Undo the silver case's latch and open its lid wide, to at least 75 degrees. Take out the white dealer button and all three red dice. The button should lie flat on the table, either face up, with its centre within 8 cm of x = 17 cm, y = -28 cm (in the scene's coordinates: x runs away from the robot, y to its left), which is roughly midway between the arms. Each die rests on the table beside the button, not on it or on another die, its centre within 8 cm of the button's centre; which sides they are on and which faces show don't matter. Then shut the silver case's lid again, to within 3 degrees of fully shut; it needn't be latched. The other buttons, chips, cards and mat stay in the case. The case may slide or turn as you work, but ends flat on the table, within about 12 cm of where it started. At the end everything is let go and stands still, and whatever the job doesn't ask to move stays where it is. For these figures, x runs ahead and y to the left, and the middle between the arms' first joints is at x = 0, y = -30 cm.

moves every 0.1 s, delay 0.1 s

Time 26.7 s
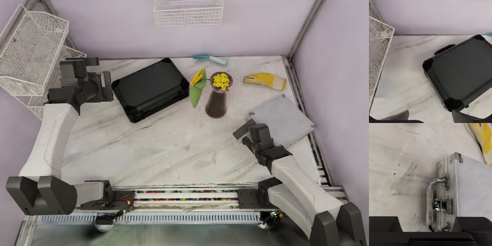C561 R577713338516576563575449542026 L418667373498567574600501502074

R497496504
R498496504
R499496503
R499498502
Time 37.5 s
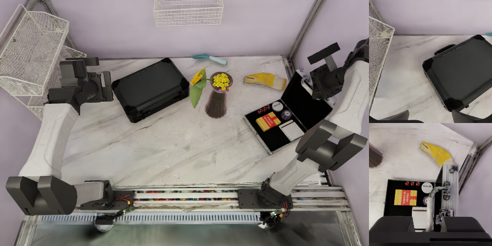C561 R615663365486587546588490546009 L418667373498567574600501502074

R497498499
R497498499
R497498499
R497498499
R497498499
R497498499
R497498498
R497498498
R502498501
R507498503
R512498506
R517498508
R516499507
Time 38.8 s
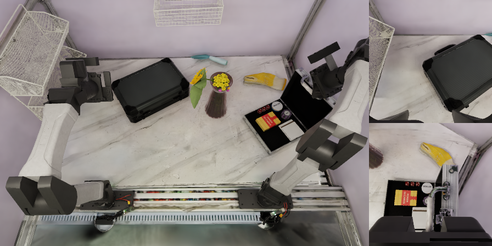C561 R615662366485587547588490547009 L418667373498567574600501502074

R513500504
R510500500499501500516
R509500500499501500516
R509500500499501499515
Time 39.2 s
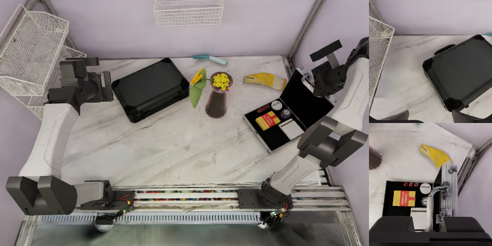C561 R616662368484586548588490547017 L418667373498567574600501502074

R510504498497501499500
R509507496496501500500
R507508495495501500500
R503506494496501500500
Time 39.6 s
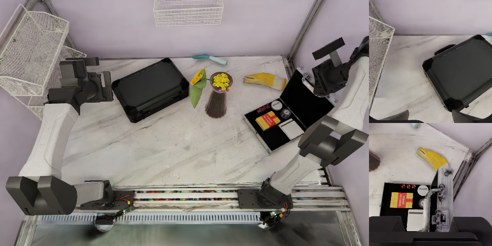C561 R618661369484585550587489547023 L418667373498567574600501502074

R501502495497501499500
R501497495
R501494494
R502488493501501499500
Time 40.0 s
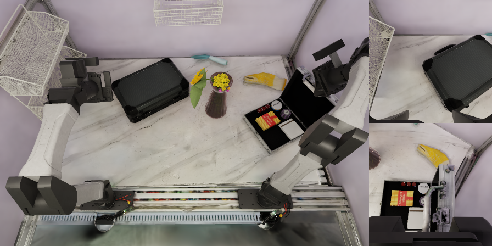C561 R619662368484587547588490547023 L418667373498567574600501502074

R502485491502501499500
R493481489505498498500
R483475487509495498500
R467481489508489499500
